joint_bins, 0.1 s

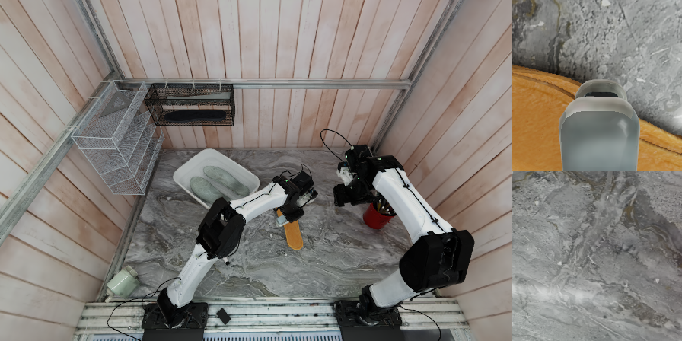R joints 8 90 84 -73 1 0, 311 -268 188, 17 1 -98, 13 -99 1, 67. L joints -50 135 116 -56 1 12, 334 -95 61, 16 -20 -97, -88 -48 -5, 28. Camera -122 49 892, 64 0 -77, -1 -100 0

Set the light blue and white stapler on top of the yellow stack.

128 128 128 128 128 128 179 128 128 128 128 128 128 0
